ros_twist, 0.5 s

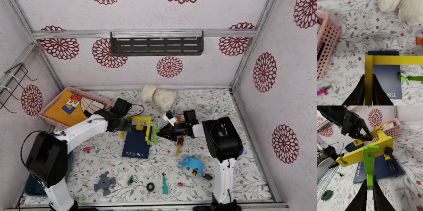R 367 -65 83, 0 97 -23, 91 -10 -41, 11. L 398 114 120, 50 -6 -86, -12 -99 0, 12. Camera -136 -55 900, 65 -1 -76, -2 -100 0

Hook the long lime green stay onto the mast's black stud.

right_twist: {linear: {x: 0.001, y: 0.007, z: -0.002}, angular: {x: 0.00, y: 0.00, z: 0.00}}
right_gripper: {position: 0.000}
left_twist: {linear: {x: 0.000, y: 0.000, z: 0.000}, angular: {x: 0.00, y: 0.00, z: 0.00}}
left_gripper: {position: 0.000}
